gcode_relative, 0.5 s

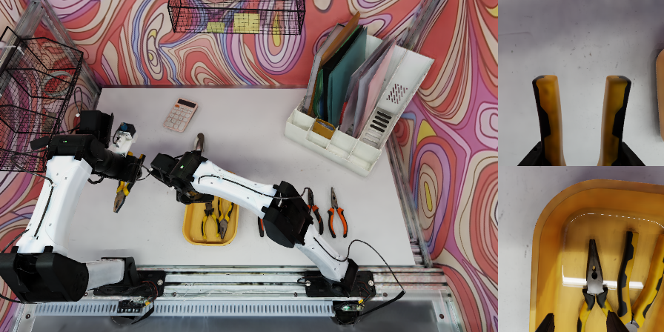R 238 108 92, 20 2 -98, 4 -100 -1, 39. L 270 292 188, 28 -7 -96, -22 -97 1, 51. Camera -110 -45 933, 47 0 -88, 0 -100 0

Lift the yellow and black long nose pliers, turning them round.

T1 G91 G1 X0.5 Y1.3 Z0.5 A0.5 B0.0 C-0.1 S40.4
T2 G91 G1 X-0.3 Y-0.8 Z0.5 A-0.4 B-0.1 C-0.3 S11.0
